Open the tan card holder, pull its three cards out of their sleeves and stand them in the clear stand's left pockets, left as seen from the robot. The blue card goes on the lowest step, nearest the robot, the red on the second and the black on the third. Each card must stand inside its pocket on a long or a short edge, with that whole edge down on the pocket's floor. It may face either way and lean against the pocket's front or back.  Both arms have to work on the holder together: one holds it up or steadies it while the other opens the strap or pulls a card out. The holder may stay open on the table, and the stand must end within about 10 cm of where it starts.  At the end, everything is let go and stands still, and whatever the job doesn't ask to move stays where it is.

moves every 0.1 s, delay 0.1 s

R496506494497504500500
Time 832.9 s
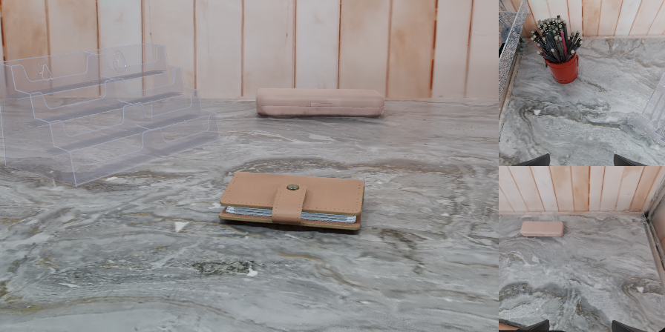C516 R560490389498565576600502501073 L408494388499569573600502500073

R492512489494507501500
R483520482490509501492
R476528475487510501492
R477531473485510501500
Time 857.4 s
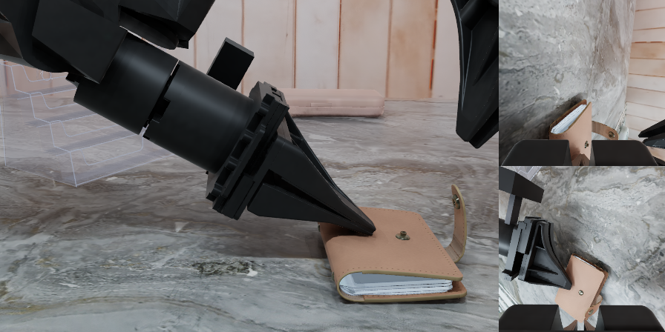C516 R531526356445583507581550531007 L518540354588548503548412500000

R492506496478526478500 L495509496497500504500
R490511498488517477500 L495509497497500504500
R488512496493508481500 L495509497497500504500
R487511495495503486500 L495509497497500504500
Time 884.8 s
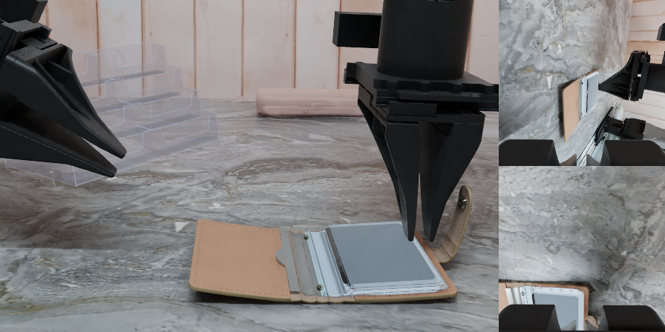C516 R526543356496600500600504503010 L479529352588548502548412503011

R503507495
R502506495
R502505496
R502504496
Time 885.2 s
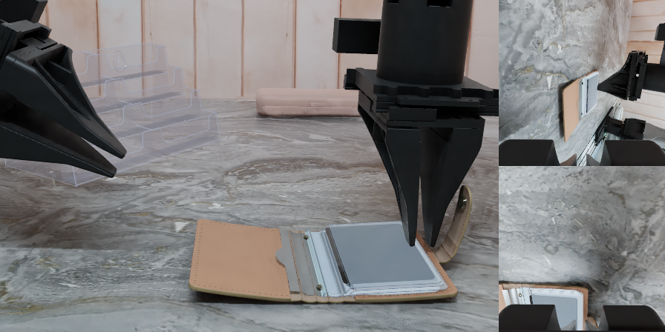C516 R526543355497600499600503503010 L479529352588548502548412503011

R500504496 L503500502500499500500
R497504496498501499500 L506500504
R494503496 L511502505501498500500
R491503496 L516503506
R487503496 L521505506
R484503496 L523508506
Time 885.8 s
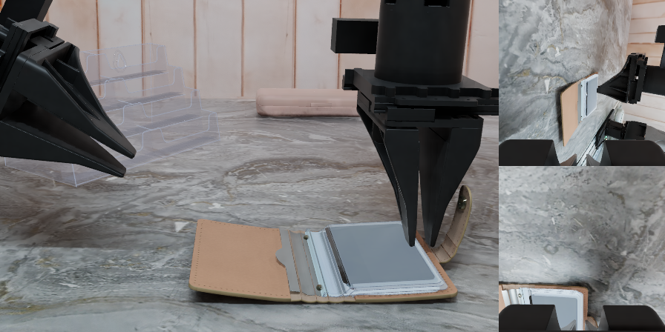C516 R526543355498600500600502503010 L481529353587548504548412502011

R479503496499500503500 L523508507
R475503497499499505500 L524506509
R476502498498498514500 L525503511
R477501499497497522500 L526502512501498497500
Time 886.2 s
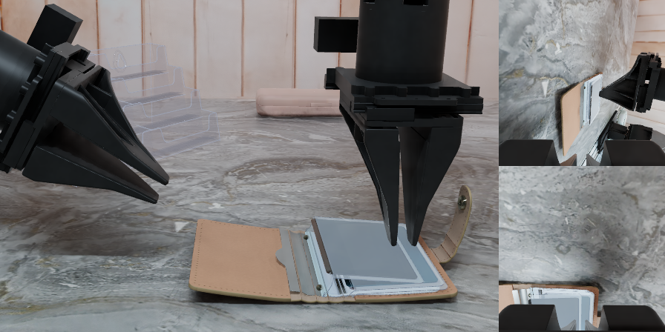C516 R522543355498600500600502504010 L486533352587550503550413504011

R483500499497497528500 L526502511501498497500
R490498497498497530500 L526503510
R499499496498499525500 L526503509
R504501495498500520500 L525503509501499498500
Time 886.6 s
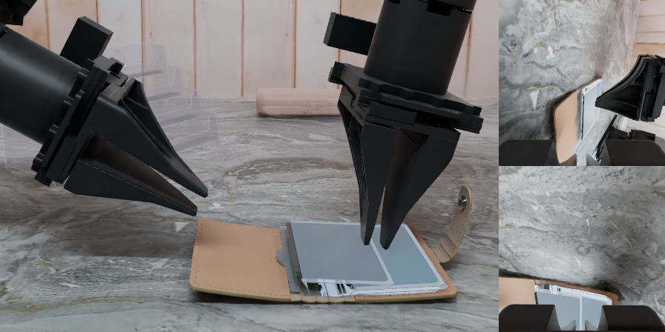C516 R518543355473596499596527503010 L492536352587550503549413504011

R503501495498499512500 L523502509
R503502495499498506500 L520502508
R503502495 L518503507
R504502495 L516503506
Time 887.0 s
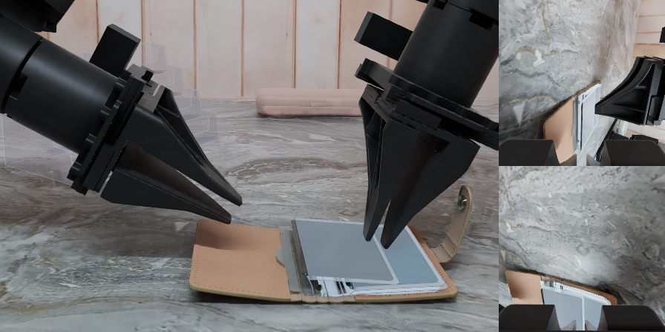C516 R518543355460591498591540500010 L497537353587549503549413504011

R504502495 L516503506
R504503495 L516503506
R504503495 L516503506
R504503495 L516503505
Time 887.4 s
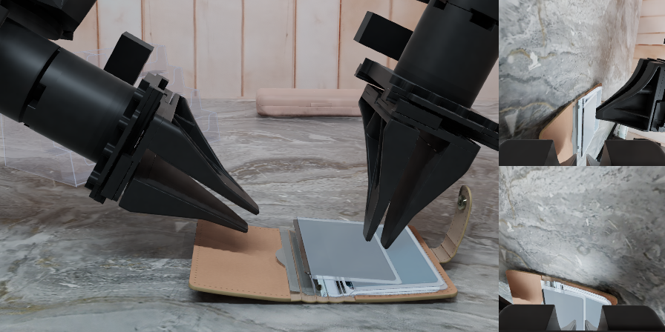C516 R518543355459591498591541501010 L499539353587550504550413504011

R504503495 L516503505500501498500
R504503495 L516503504
R504502495 L514502504
R504503495 L511502502
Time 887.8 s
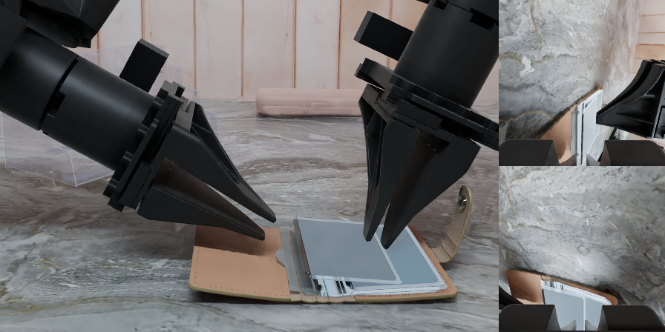C516 R518543355459591498591541501010 L502540354587550503549413504011

R504503495 L509501503
R504503495 L509501503
R504502495 L508501503
R504503495 L508500503
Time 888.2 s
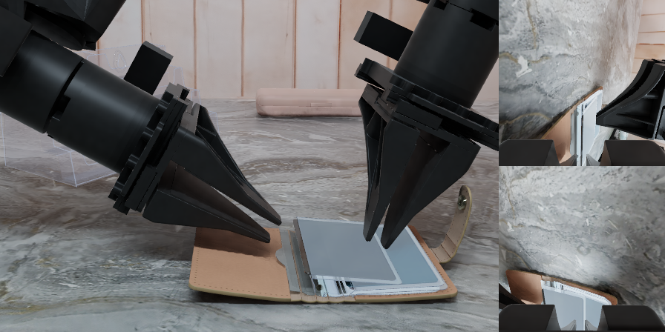C516 R518543355459591498591541501010 L502540354587549503549413504011

R504503495 L508500503
R504503495 L508500503
R504502495 L506500502
R504503495 L504500501
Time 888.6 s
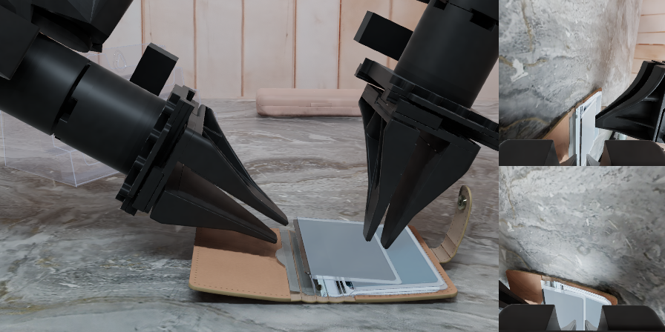C516 R518543355459591498591541501010 L504540354587549503549413504011

R504503495 L502499501
R504502495
R504502495
R504502495
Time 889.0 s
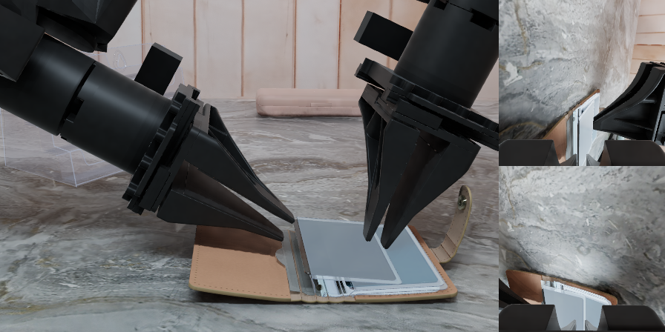C516 R518543355459591498591541501010 L505540354588548503548412504011

R504503495
R504503495
R504503495 L500502500
R504503495 L500503500
R504503495 L501504500
R504503495 L501504500
R504503495 L503503500
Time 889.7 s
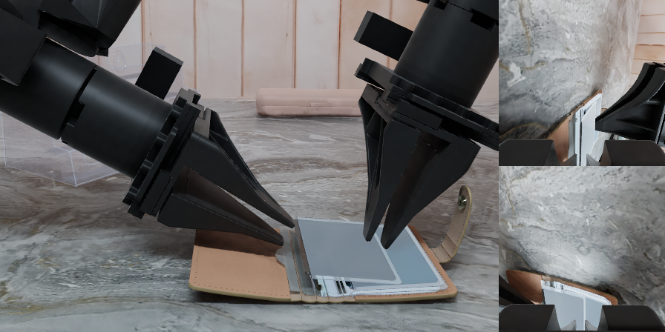C516 R518543355459591498591541501010 L505541354587549503548413504011

R504503495 L505503500
R504503495 L504502500
R504503495 L503500501
R504503495 L501499502
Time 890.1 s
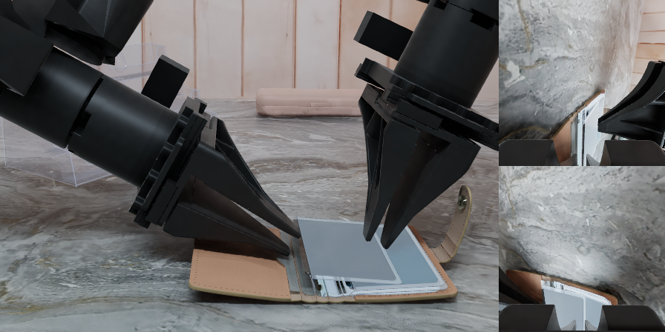C516 R518543355459591498591541501010 L506542354587549502548413504011

R504503495 L501499502
R504503495 L500499502
R504503495
R504503495
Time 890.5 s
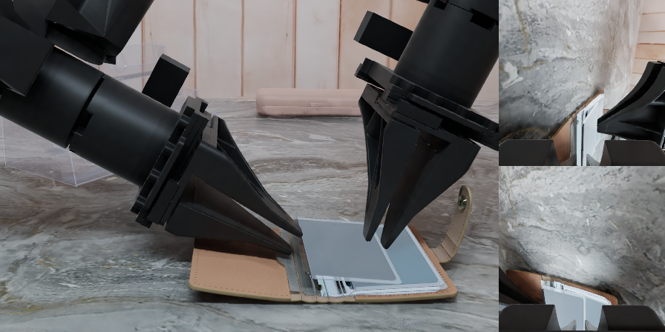C516 R518543355459591498591541501010 L506542354588548503548412504011

R504502495
R504503495 L501500501
R504503495 L503500501
R504503495 L504501501
R504503495 L505501500
R504502495 L503502499500500501489
R504503495 L502501498500500501489
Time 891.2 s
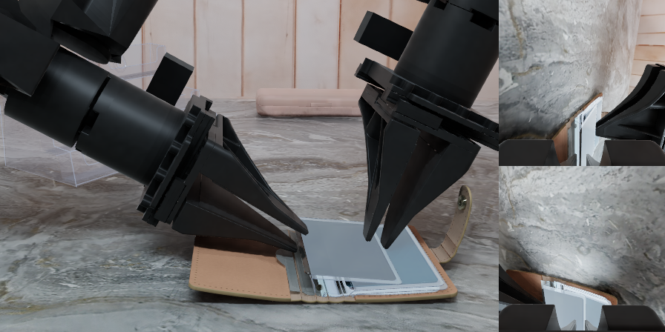C516 R519543355459591498591541501010 L507542355588548503548412504007

R504503495
R504503495
R504503495
R504503495
R504503495
R504503495
R504503495
R504503495
R504503495
R504503495
R504502495
R504503495
R504503495 L499499499
R504503495 L497499499
R504503495 L495499499
R504503495 L493499498500501500500
R504503495 L490499498
R504503495 L487499498
R504503495 L484499498
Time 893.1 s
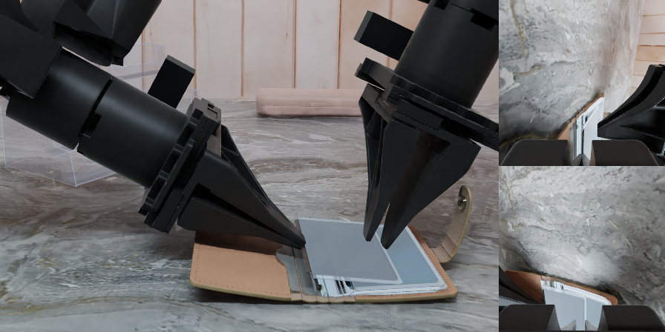C516 R519543355459591498591541501010 L507543355587549504549413504000

R504502495 L482499497
R504503495 L481499497
R504503495 L480498497
R504503495 L480499496
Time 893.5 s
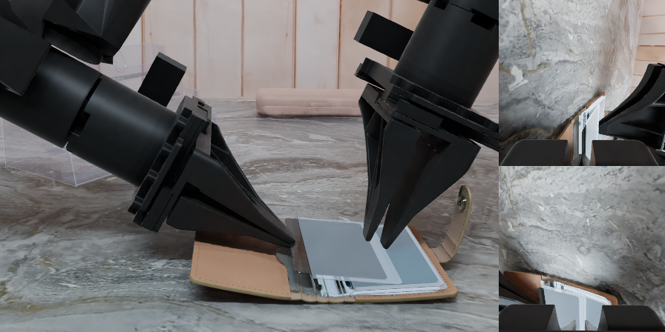C516 R518543355459591498591541501010 L505543355587549504549413503000

R504503495 L481499496
R504503495 L483498496
R504503495 L486497496
R504502495 L488496496
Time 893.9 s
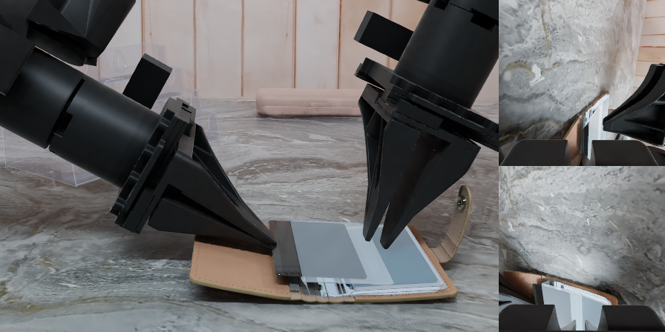C516 R518543355459591498591541501010 L502543355587550505550413503000

R504502496 L489496496
R504503495 L490496496499502498515
R504503496 L490496496498502498515
R504503495 L490497496498502498514
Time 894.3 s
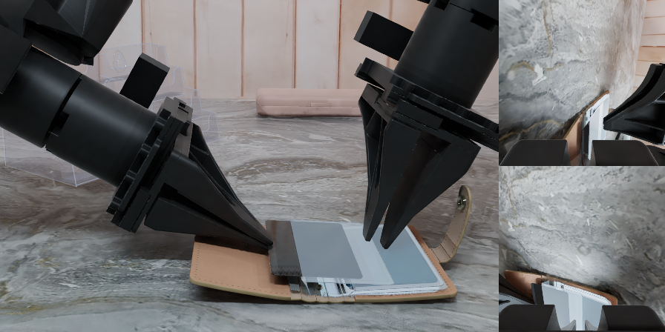C516 R518543355459591498591541501010 L502543355587549504549413503009

R504503496 L491501496
R504503496 L495503495
R504503496 L499501496
R504503496
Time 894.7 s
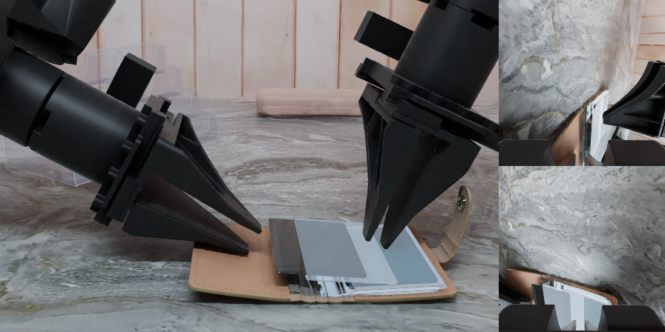C516 R518543355459591498591541501010 L499542354587548503548413504013

R504503496
R504503496 L501498506504493500500
R504503496 L502496511507488500500
R504502496 L503495514508487500500
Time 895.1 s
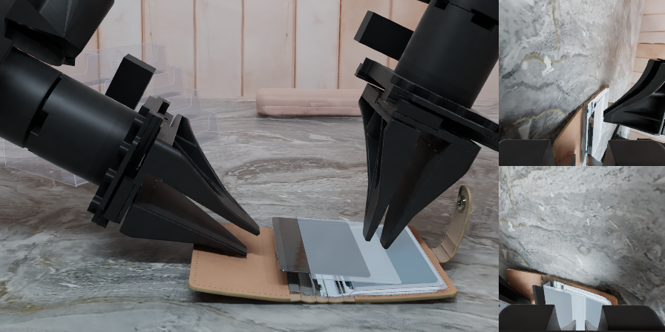C516 R518543355459591498591541501010 L499542354587548503548413504013

R504503496 L504493516509484499500
R504503496 L504492517511480499500
R504503496 L502492513512478499500
R504503496 L502490513512478499500
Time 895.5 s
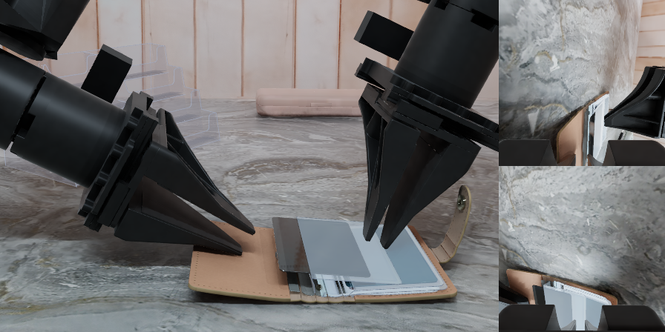C516 R518543355459591498591541501010 L498542354585549517549413504013

R504503496 L502491512510482498500
R504502496 L502492512507486498500
R504503496 L503494510505490498500
R504503496 L503494506504492499500
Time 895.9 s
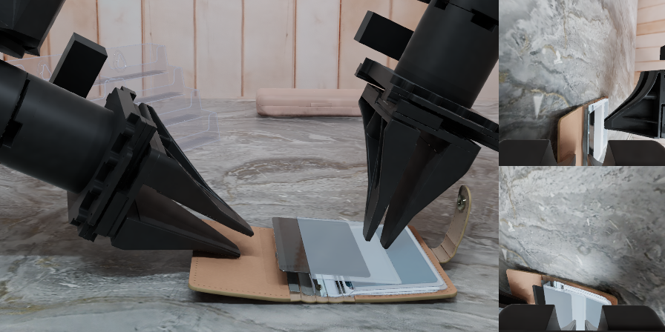C516 R518543355459591498591541501010 L498542353582549530550413504013

R504503496 L503494505504494498500
R504503496 L502494506503495498500
R504503496 L502495508503495498500
R504503495 L502495508502496498500
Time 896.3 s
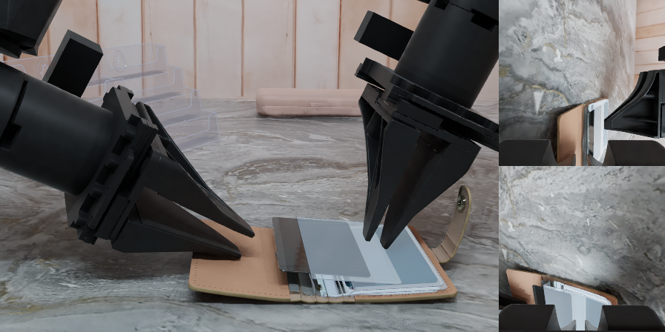C516 R518543355459591498591541501010 L498542353581548533550414503013

R504503496 L502495507502496498500
R504503496 L502495507502496498500
R504503496 L502496506502497498500
R504503496 L502497503
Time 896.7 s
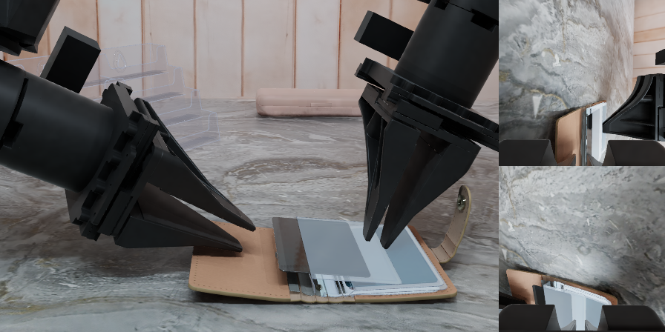C516 R518543355459591498591541501010 L498541354581547536549413503013

R504502496 L501499501
R504503496
R504503496
R504503496 L500502499
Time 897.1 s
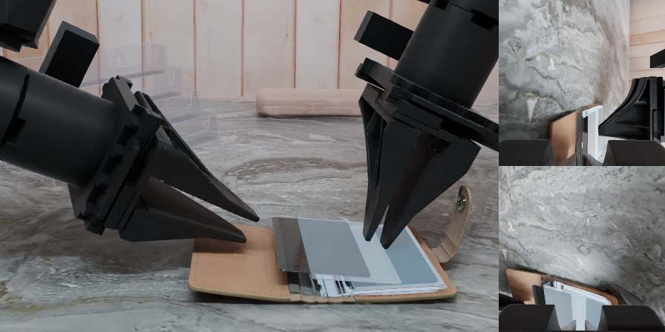C516 R518543355459591498591541501010 L498540355581545537548412503013

R504503496
R504503496
R504503496
R504503496
R504503496 L503502500
R504503496 L506504501500499500500
R504503496 L510506500
R504503496 L512507501
R504503496 L511503503
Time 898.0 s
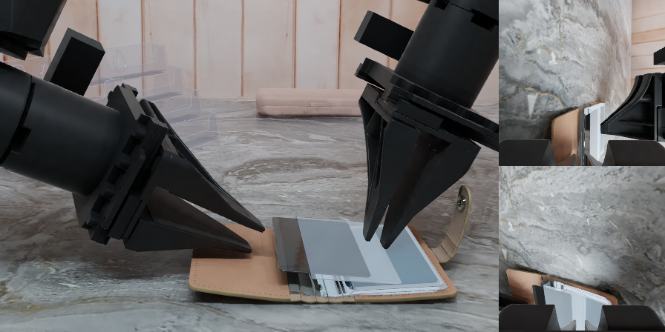C516 R518543355459591498591541501010 L500542353581546536549413503013

R504503496 L512500506
R504503496 L512502505500499500500
R504503496 L511502505
R504503496 L511503504
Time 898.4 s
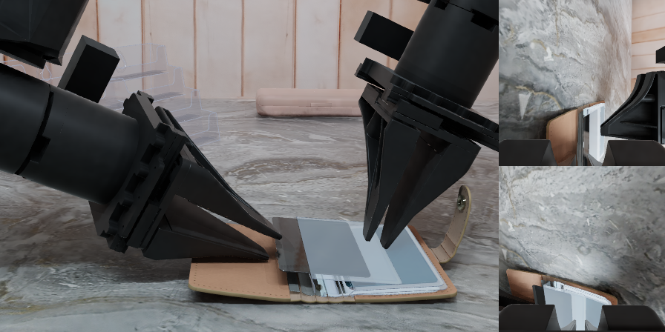C516 R518543355459591498591541501010 L502543353581546537548412503013

R504503496 L511503503500500501500
R504503496 L509502503
R504503496 L506502503
R504503496 L503503503
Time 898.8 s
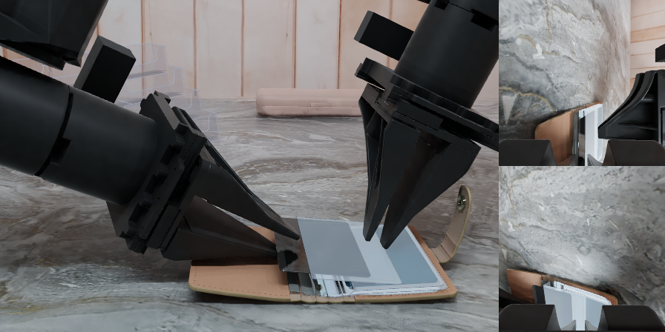C516 R518543355459591498591541501010 L505542353581545537548412502013

R504503496 L501504503
R504503496 L501504503
R504503496 L501504502
R504503496 L500503501
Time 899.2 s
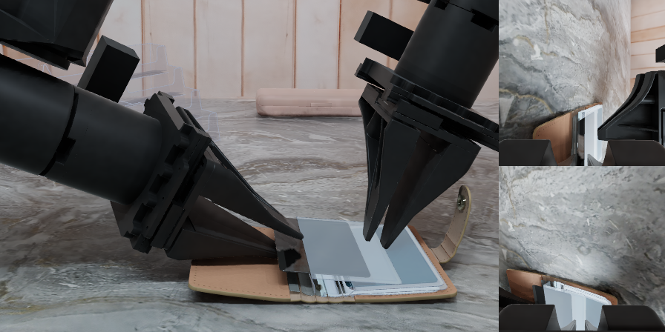C516 R518543355459591498591541501010 L505543354581545537548412502013

R504503496 L500502501
R504503496 L499502500
R504503496 L499502500
R504503496 L499502500
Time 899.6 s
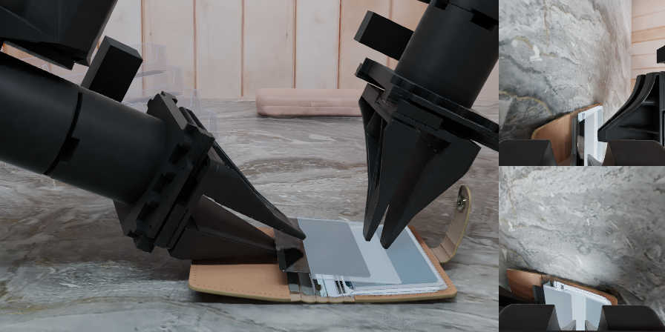C516 R518543355459591498591541501010 L506543354581546537548412503013

R504503496 L499502500
R504503496 L499502499
R504503496 L499502499
R504503496 L499502499
R504503496 L499502500
R504503496 L499502500
R504503496 L499502499
R504502496 L500502499
R504503496 L499502499
R504503496 L499502500
R504503496 L499502500
R504503496 L499502499
R504503496
R504503496
R504503496
R504503496 L499501499499500500487
R504503496 L499501499499500500487
R504503496
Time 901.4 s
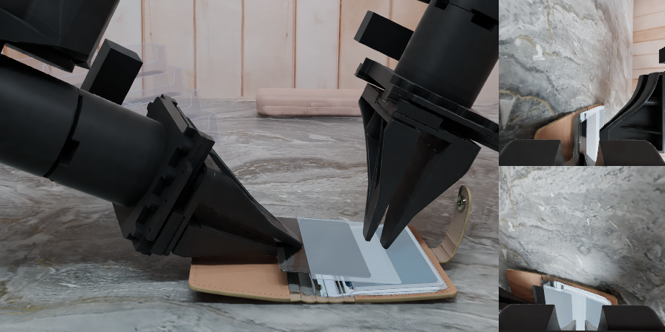C516 R518543355459591498591541501010 L506543354581546537549413503005

R504503496
R504503496
R504503496
R504503496
R504503496
R504503496
R504502496
R504503496 L497499500
R504503496 L494499501501501500496
R504503496 L490498500
R504503496 L487498500
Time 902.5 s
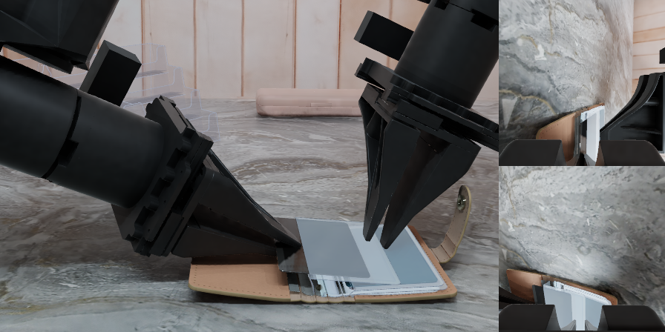C516 R518543355459591498591541501010 L505544354581546537549413504005

R504503496 L485496500
R504502496 L483495499
R505502496 L482494500501501500496
R505502497499499497500 L483492500
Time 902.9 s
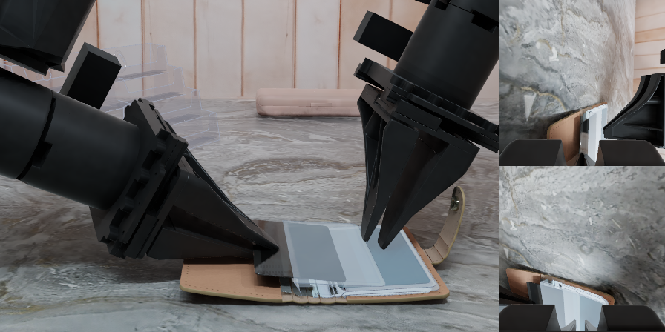C516 R518543355458591498590543502010 L501544353581547536549413504005

R506503497499499497500 L483490500500501501496
R505503497499500497500 L484488499
R505502497499500497500 L485486498
R505502497499499497500 L486486497500502500500
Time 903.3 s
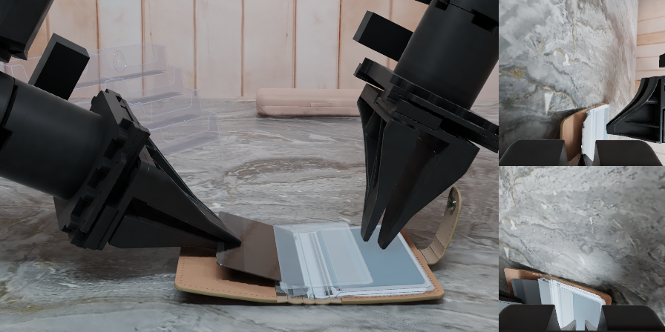C516 R518543355457590498590543502010 L496542353579549536550414505002

R505502497499500497500 L485484496
R505502497499500497500 L483481496
R505503497499500497500 L484482494499503501500
R505502497499500497500 L486483493498504502500
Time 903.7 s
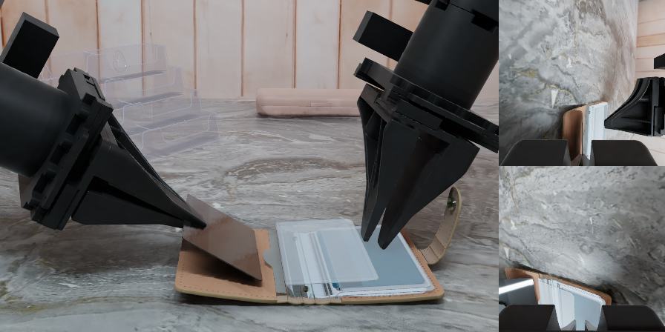C516 R518543355457590498590543502010 L490539353578550536552415507000

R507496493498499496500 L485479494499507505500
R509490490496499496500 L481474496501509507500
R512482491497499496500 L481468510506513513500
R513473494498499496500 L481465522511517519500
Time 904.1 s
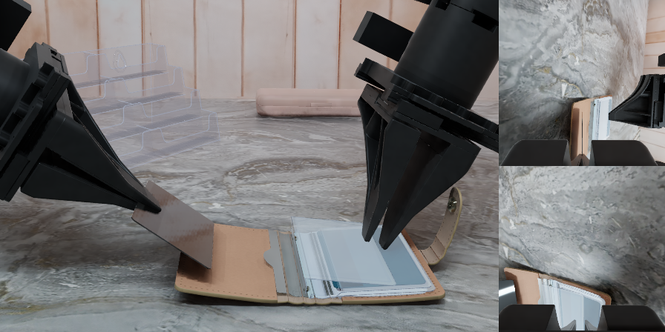C516 R519543354459591497591541502010 L483535352575557533559419507000

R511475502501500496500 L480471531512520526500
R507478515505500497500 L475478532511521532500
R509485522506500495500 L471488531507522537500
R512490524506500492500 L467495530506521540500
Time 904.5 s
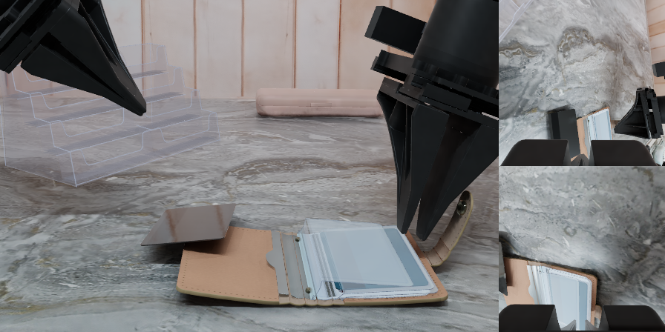C516 R524540352467594493594533502010 L480522365566569530574435486000

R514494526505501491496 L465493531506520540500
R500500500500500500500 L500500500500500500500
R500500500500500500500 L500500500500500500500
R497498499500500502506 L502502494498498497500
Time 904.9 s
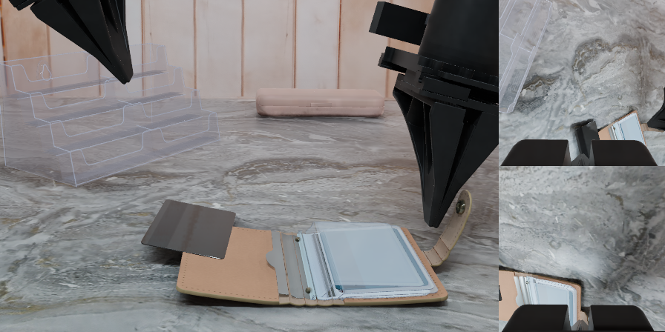C516 R528541355475597494597525502001 L475522372550583525586456474000

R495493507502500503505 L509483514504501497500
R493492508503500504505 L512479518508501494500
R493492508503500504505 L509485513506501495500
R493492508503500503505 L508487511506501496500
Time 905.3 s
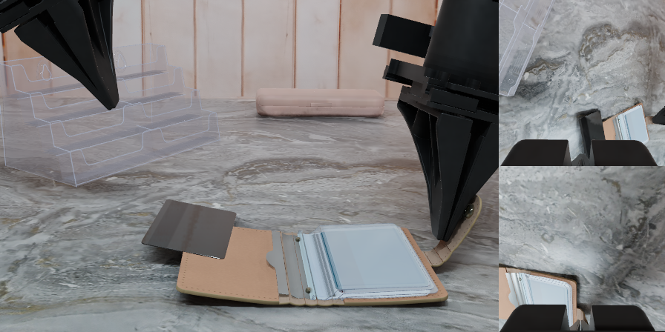C516 R528541354476597492597524502001 L474524370549585522587456476000

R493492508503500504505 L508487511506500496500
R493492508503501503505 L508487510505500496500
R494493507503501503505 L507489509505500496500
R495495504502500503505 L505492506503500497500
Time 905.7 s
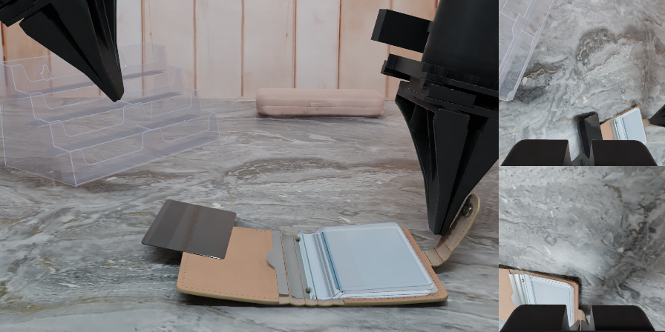C516 R528541355476597493597525503001 L475522372550583524586456475000

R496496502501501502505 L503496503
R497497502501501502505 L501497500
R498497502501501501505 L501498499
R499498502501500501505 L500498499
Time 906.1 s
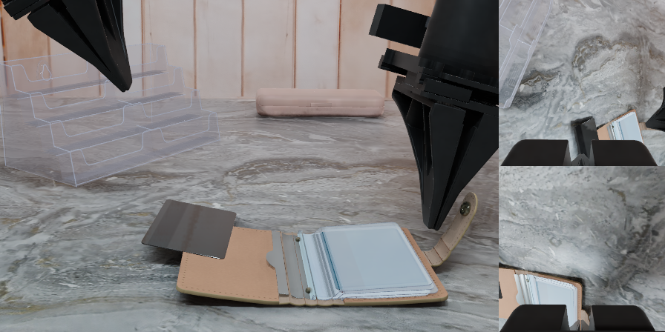C516 R527540355474596494597526503001 L476521373551582526585455474000

R499498502501500501505
R500499501501500500505
R500500501501500500505
R500500500500500500505
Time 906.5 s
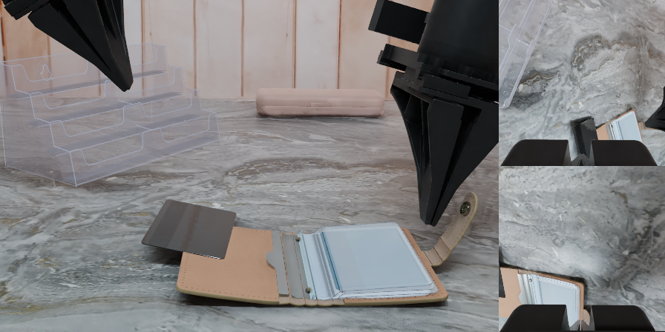C516 R527539356473596494596527503001 L476521373552582526585454474000

R501501500500500500505
R501501500500500500505
R500501499500500500505
R500501499500500500505
R500501499500500499505
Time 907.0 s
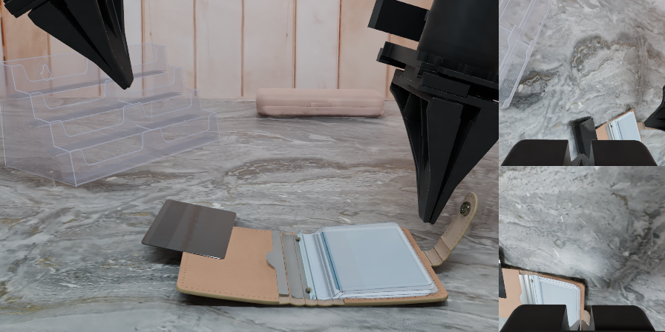C516 R527539356473596495596527503001 L477521373552581526585454474000

R501501499499500499505
R501501499499500499505
R501501499499501499505 L506498501500499493514
R501501499499500499505 L512495502501499486506
R501501499499500499505 L514496499500497476508
R501501499499500499505 L514501494498496470500
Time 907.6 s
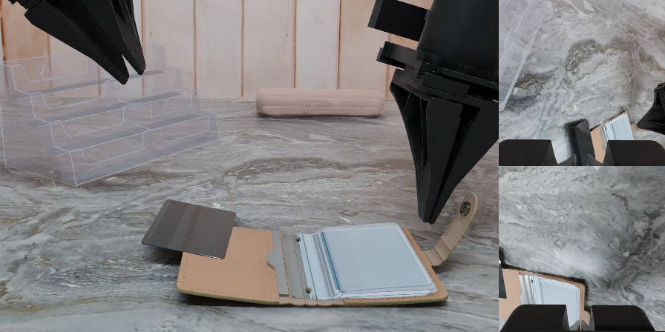C516 R527539356473596495596527503001 L478519374558577527581448474006

R501501499499500499505 L511507489495495468511
R501501499499500499505 L510508487494495466500
R501501499499501500505 L509507488496495466508
R501501500500501500505 L508505489498495467505
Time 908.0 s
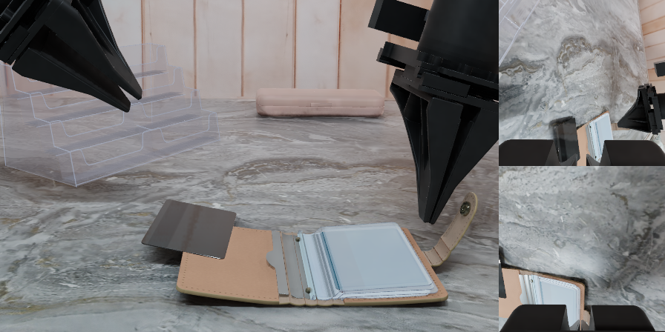C516 R527539356473596495596527503001 L478524369575561527566426485011

R501501500500500500505 L509506494500496473506
R500501499500500500505 L509509498502496478500
R500501499500500500505 L509517502502498486500
R500501499500500500505 L507526501500498493500
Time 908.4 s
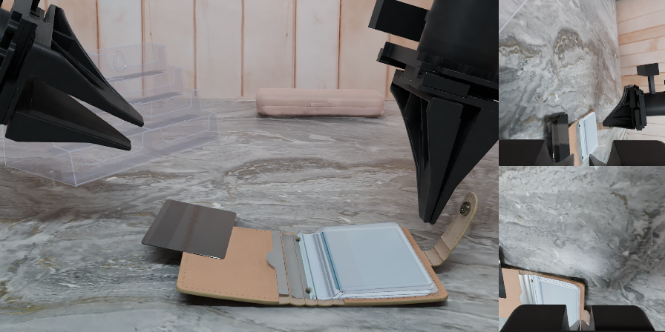C516 R527539356473596495596527503001 L479529366585543530547412492017

R501501500500500500505 L506524500499499497500
R501501500500500500505 L506522498499500499500
R500501499500500500505 L504520495498500501500
R500501499500500500505 L503519492497501502500
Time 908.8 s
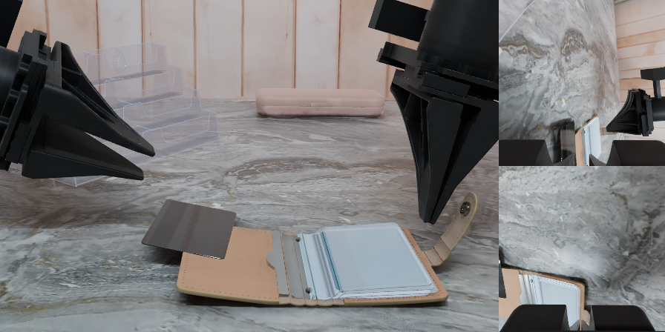C516 R527539356473596495596527503001 L481534368587539531543410493017

R500501499500500500505 L501517492497500502500
R501501500500500500505 L500515494497500502500
R500500499500500500505 L499514494497499502500
R500500500500500500505 L499514494497499502500
